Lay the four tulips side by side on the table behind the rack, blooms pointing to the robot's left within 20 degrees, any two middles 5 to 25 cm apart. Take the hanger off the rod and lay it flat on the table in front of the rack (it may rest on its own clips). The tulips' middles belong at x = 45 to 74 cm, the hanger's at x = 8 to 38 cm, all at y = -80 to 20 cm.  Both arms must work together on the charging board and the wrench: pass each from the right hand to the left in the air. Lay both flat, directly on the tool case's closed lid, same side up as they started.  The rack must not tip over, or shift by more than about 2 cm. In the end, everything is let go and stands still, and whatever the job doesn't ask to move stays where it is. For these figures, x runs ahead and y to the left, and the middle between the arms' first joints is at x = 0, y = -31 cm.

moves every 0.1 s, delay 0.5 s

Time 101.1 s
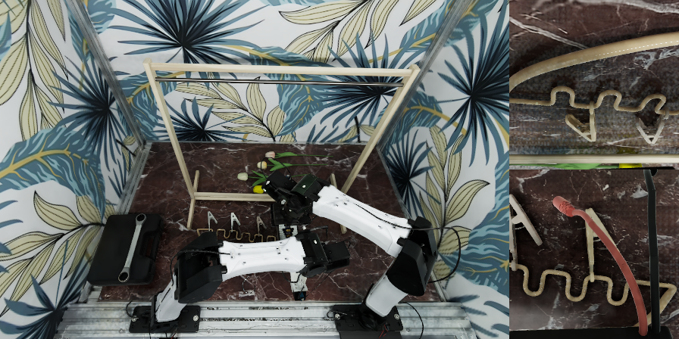C551 R531682343500597524600498507067 L533692321494588548400497492074

L501496500
L501496500
L501496500
L501496500
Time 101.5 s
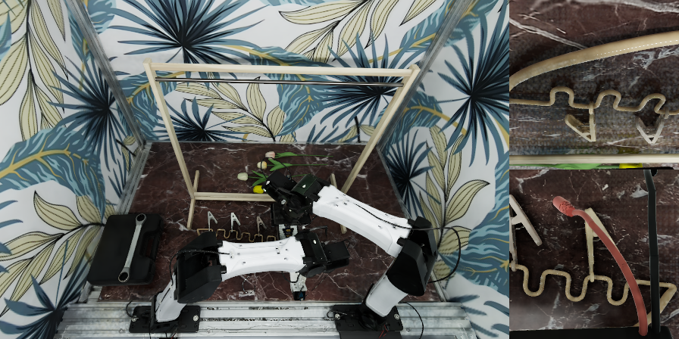C551 R531682343500597524600498506067 L533693321494588548400497492067

L501496500
L501496500
L501497500
L502497500
L502497500
L502497500
L502497501
L502497501
L501497501
L501498501
L501498501
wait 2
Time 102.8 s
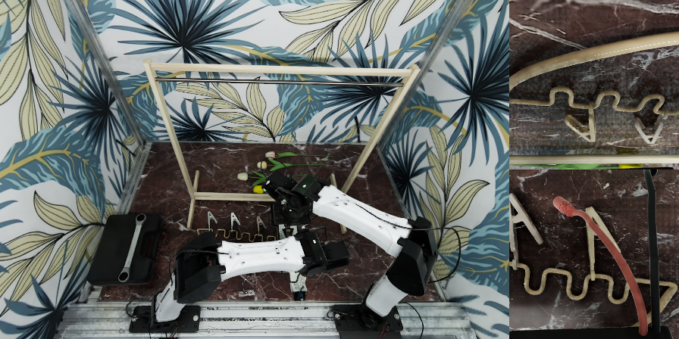C551 R531682343500597524600499506067 L533692321494588547400497492067

hold
hold
R501502499500500499525
R502502498499500499525
R504497495499500498522
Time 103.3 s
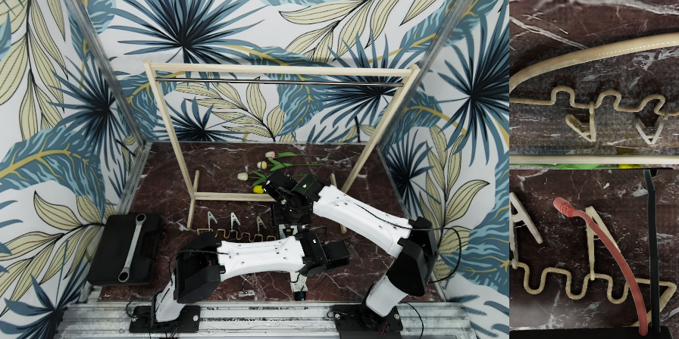C551 R531682343500597524600499507067 L533692321494588547400498492067

R506492492498501497500 L498507500500502504490
R508482491498499498500 L496516499499502507490
R511471490498497499500 L495517499499501507490
R524472494499494502500 L486516500498495506490
R537479497499491503500 L476515501496488504490
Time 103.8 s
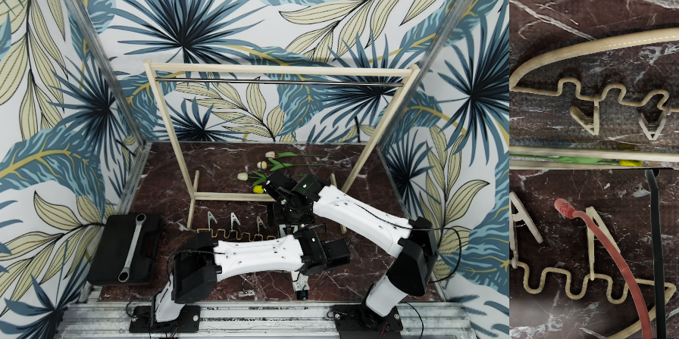C551 R531682343500597524600498508090 L534689321498588548401503490067

R556495498499491502500 L455509505494475501490
R568509497499490500500 L435504508492464499490
R565519492498491499500 L423494509492457495490
R558520491499492500500 L418485507493453492490
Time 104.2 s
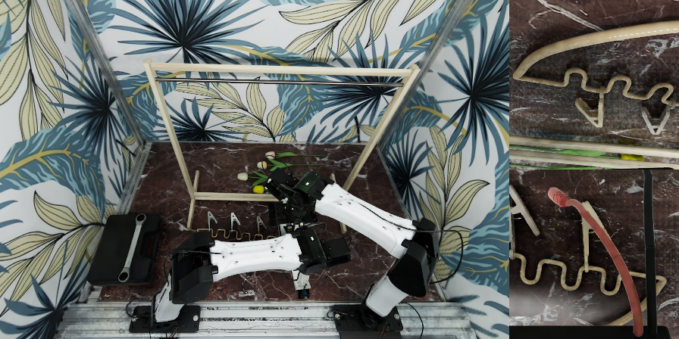C551 R533678342500597524599498511090 L535688322499588548401504489067

R539516491500494501500 L418484505493452491490
R526513492500497501500 L419488503493452492490
R510508496 L421492500492452493490
R502506498499500502500 L422494498492453493490
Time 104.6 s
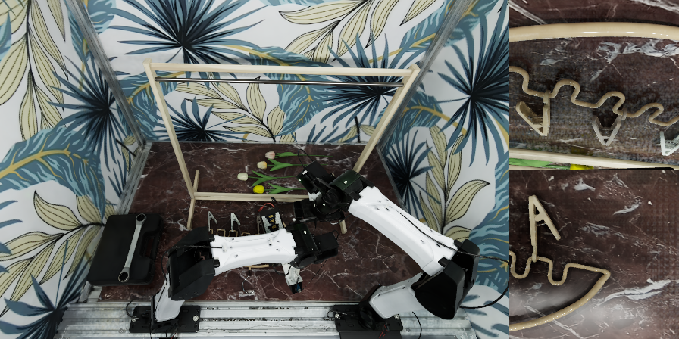C551 R553675341497597524599499515090 L522692326485589543406501466067

R498504499 L424494496493453493490
R496503499 L425494494494454493490
R497503499 L428494492494454493490
R497504499 L430495491495455492490
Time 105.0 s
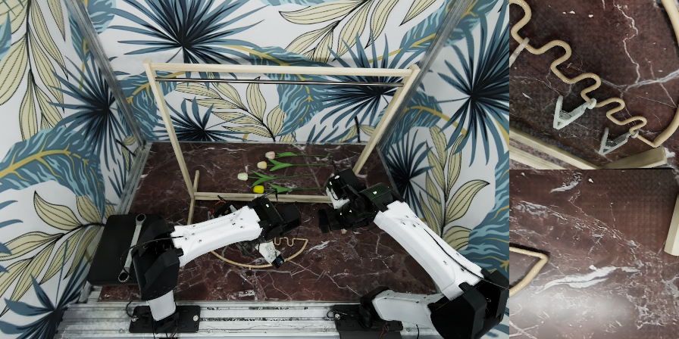C551 R569679338499597524598497517090 L496687332475592531434507425067

R497504498 L433496490495455492490
R497503498 L435497489496456492490
R498502499 L437497488497456491490
L438498488498456491490
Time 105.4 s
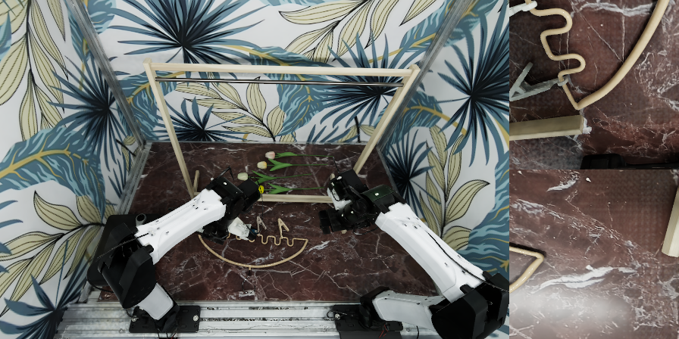C551 R569680338498597524598497518090 L470684336470594515480509402067

L440498487500456491490
L442498489501456490490
L443497491503455490490
L443498493504455490490
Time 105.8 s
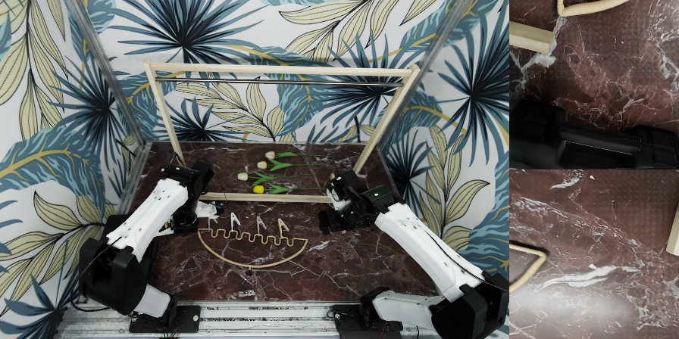C551 R569680338497597524598498518090 L445682338473596500532509406067

L442502494504455490490
L441504495505456490490
L447512502506462491490
L453519507507467493490
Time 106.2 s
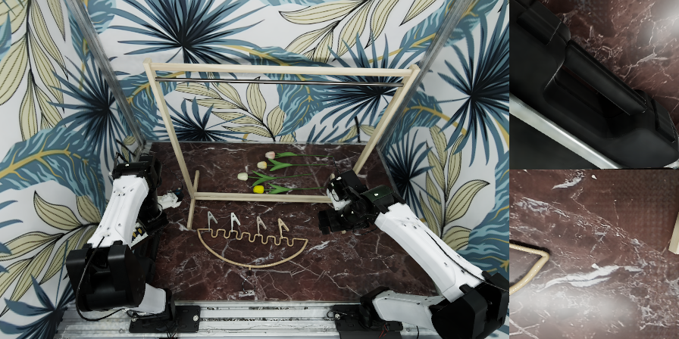C551 R569681338497597523598499518090 L420681335480597490575508434067

L472532518507479495490
L485541527506488496490
L498543533505494497490
L506545534503498495490
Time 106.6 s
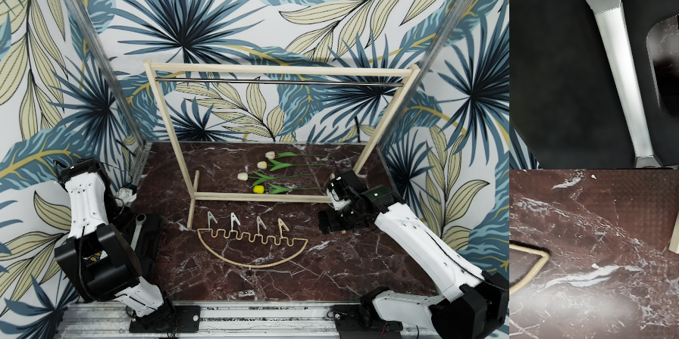C551 R569681338497597523599499517090 L397681332491599487598506479067

L510539531502499495490
L510532527502500495490
L510522518501500495490
L511516511501500495490
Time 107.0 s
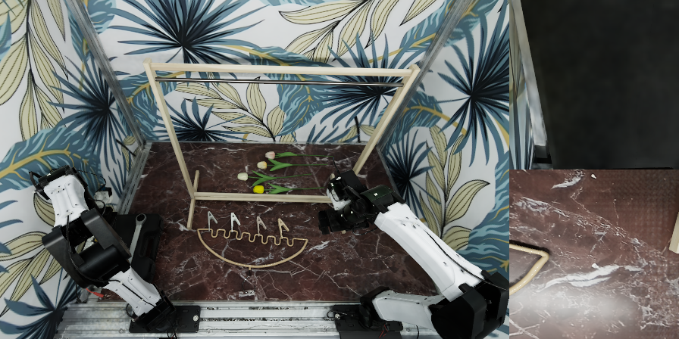C551 R569681338497597523599499517090 L385690334496599488600505503067

L511510507501500495490
L511507505501500495490
L511507504501500495518
L511507504501500495518
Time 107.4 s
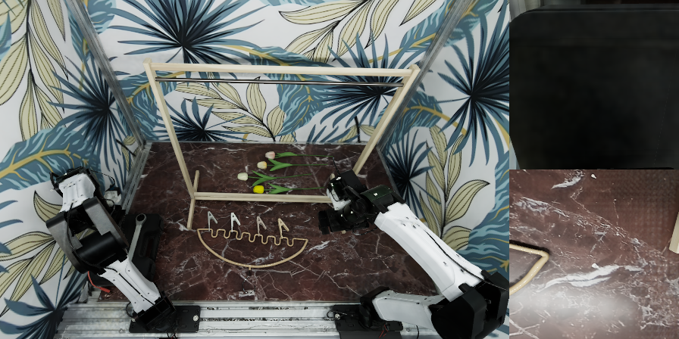C551 R569681338497597523599499517090 L385701342497599487600504503067

L512507504500500495517
L512507504500500495500
L511506503500500495500
L508505501500500496500
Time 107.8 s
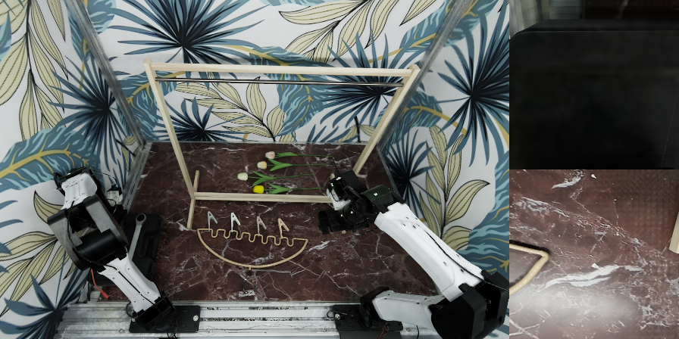C551 R569681338497597523599499517090 L385702343497599487600504503067

L504503499
L502502498
hold
hold
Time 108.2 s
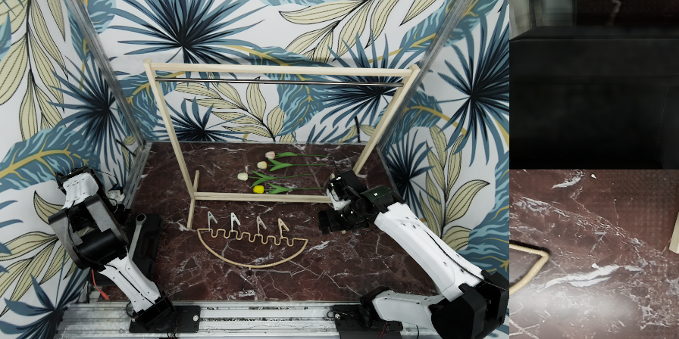C551 R569681338497597523599499517090 L386703344498599488600502503084

hold
hold
L500493499
L501486499
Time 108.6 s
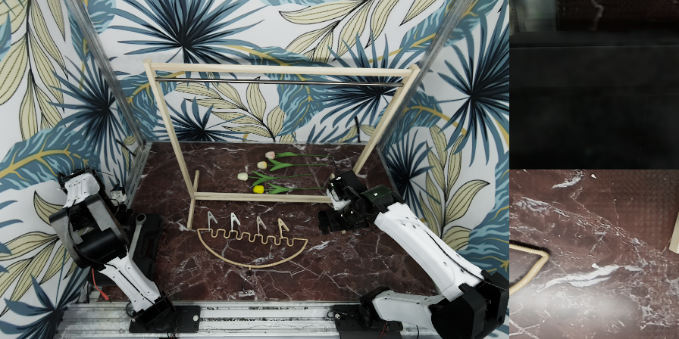C551 R569681338497597523599499517090 L387704344501599488600499503084

L503468499499500499500
L504450499
L503438501
L505435499501500501500
L504446501502500502500
L502458503503500503500
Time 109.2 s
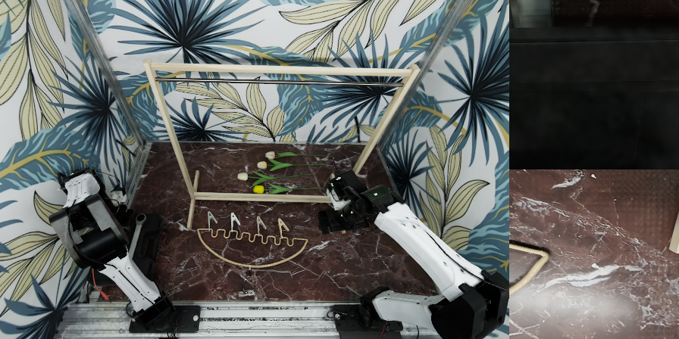C551 R569681338497597523599499517090 L388703344502599487600498503084

L503475501502500502500
L503484500
L502489499
L501490500
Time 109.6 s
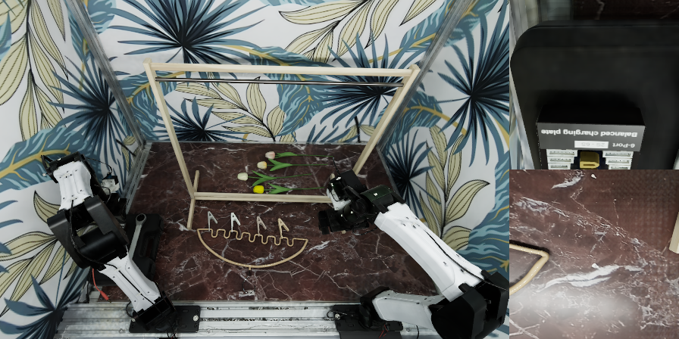C551 R569681338497597523599499517090 L386688346501599490600500503084

L500490501
L500490502502500502500
L500491502502500502500
L500493501
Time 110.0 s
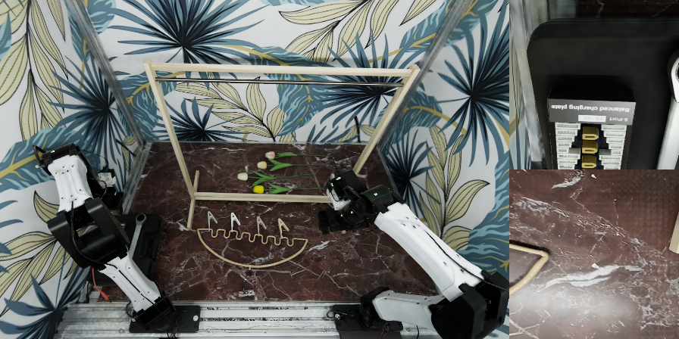C551 R569681338497597523599499517090 L387682347500600490600500503084

L500495500
L500496499
L500496499
L500497499
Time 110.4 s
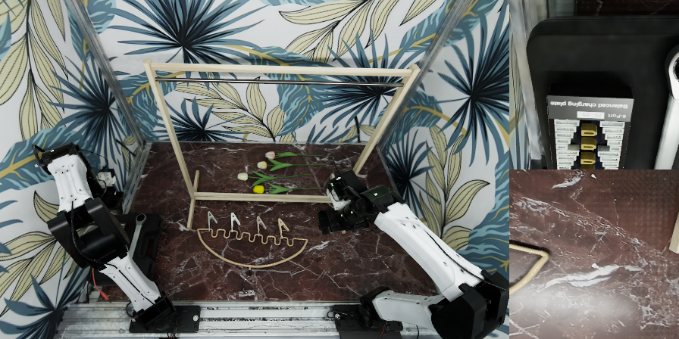C551 R569681338497597523599499517090 L387681347500600491600501503084

hold
hold
hold
hold
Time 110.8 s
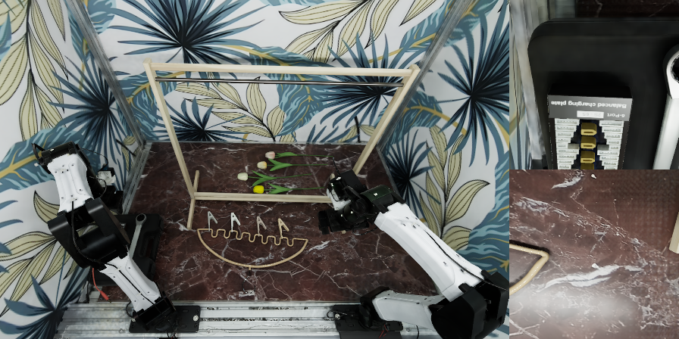C551 R569681338497597523599499517090 L387680347499600491600501503084

hold
hold
hold
hold
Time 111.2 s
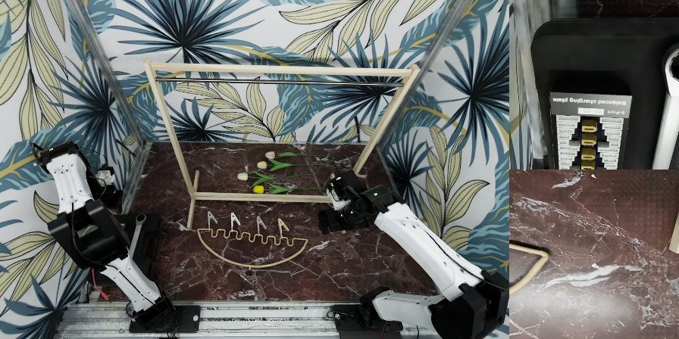C551 R569681338497597523599499517090 L387679347499600492600502503084

hold
hold
hold
hold
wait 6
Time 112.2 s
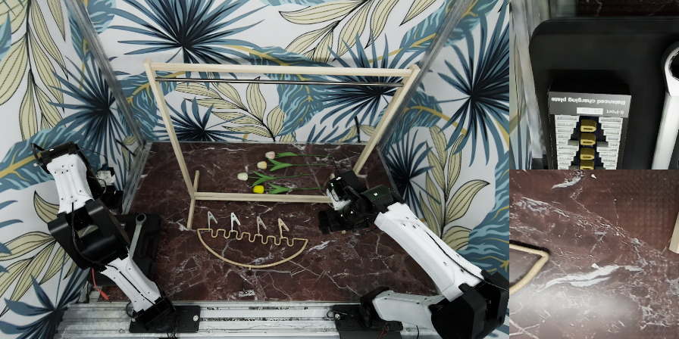C551 R569681338497597523599499517090 L387679347499600492600501503084

hold
hold
hold
hold
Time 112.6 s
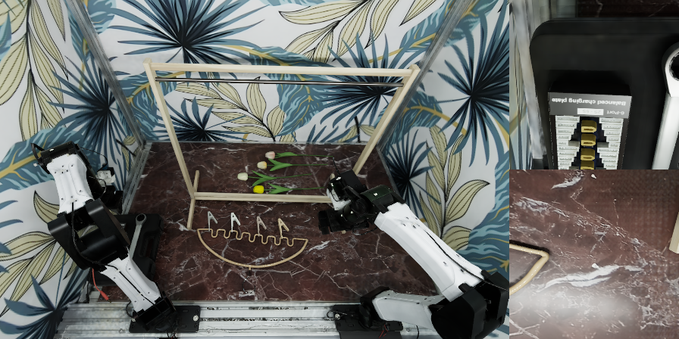C551 R569681338497597523599499517090 L387679347499600492600502503084

hold
hold
hold
hold
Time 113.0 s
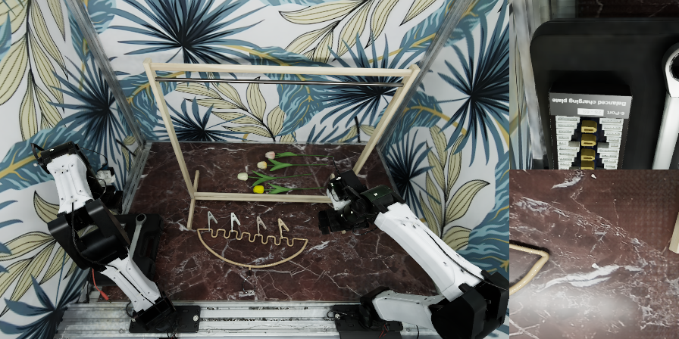C551 R569681338497597523599499517090 L387679347499600492600502503084

done
